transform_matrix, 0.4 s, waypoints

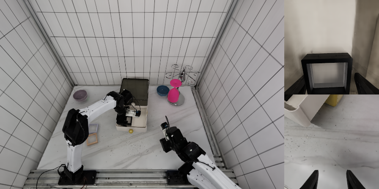R 181 -198 125, 55 27 -79, 44 -90 0, 50. L 325 49 104, -2 -16 -99, -100 6 1, 80. Camera -127 -62 902, 65 0 -76, 0 -100 0
right matrix: 0.710 0.437 0.552 0.181 0.345 -0.899 0.269 -0.198 0.614 -0.001 -0.789 0.125; gripper: 0.050
left matrix: -0.058 -0.998 -0.017 0.325 -0.986 0.060 -0.157 0.049 0.158 0.007 -0.987 0.104; gripper: 0.080

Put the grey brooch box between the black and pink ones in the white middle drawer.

left matrix: 0.244 -0.960 0.136 0.337 -0.900 -0.276 -0.338 0.076 0.362 -0.040 -0.931 0.215; gripper: 0.092
